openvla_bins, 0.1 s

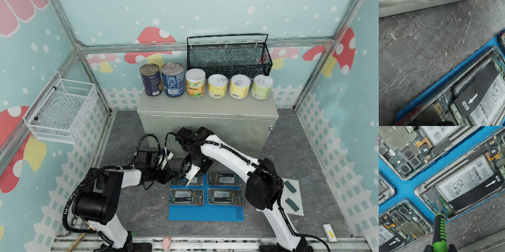R 39 195 871, 2 63 78, -79 -46 40, 12. L -71 232 949, 75 18 64, 64 8 -77, 0. Camera 908, -3 -62 -78

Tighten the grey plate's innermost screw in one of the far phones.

128 128 128 128 128 128 0 127 129 129 126 127 129 0
